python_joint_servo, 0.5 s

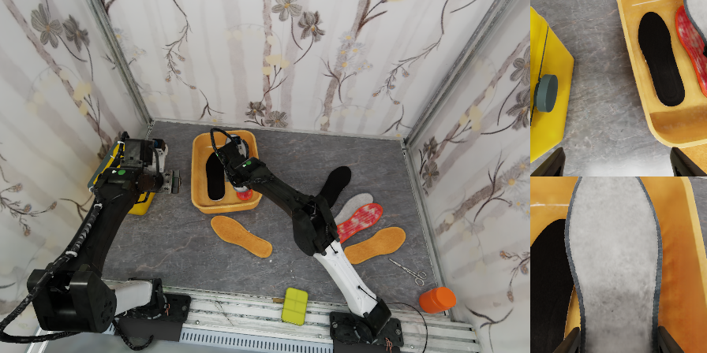R joints 48 147 138 -40 23 26, 472 122 78, 65 15 -74, 24 -97 2, 59. L joints 3 71 62 -47 2 1, 319 319 193, 56 0 -83, 2 -100 0, 82. Camera -116 -13 892, 57 4 -82, 9 -100 2
right.servo_j([0.837, 2.567, 2.408, -0.700, 0.410, 0.451])
right.gripper.move(0.059)
left.servo_j([0.047, 1.235, 1.082, -0.817, 0.041, 0.009])
left.gripper.move(0.082)

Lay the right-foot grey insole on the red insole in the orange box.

right.servo_j([0.841, 2.579, 2.271, -0.608, 0.418, 0.444])
right.gripper.move(0.074)
left.gripper.move(0.083)
